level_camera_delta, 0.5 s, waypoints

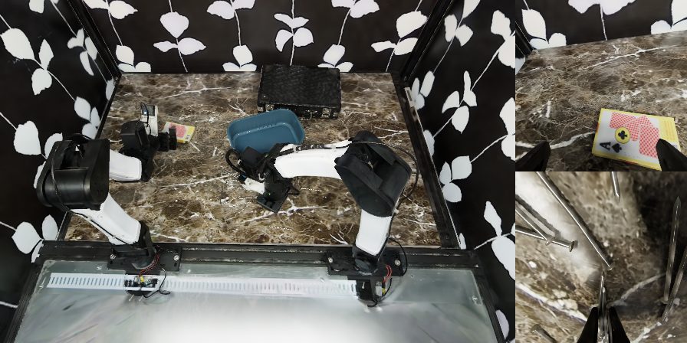R 32 829 358, 1 100 -1, 53 0 85, 6. L -342 761 606, -1 40 92, 99 12 -4, 95. Camera 842, -2 87 50, 100 2 0

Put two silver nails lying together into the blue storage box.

R498460520498490501494 L500500500
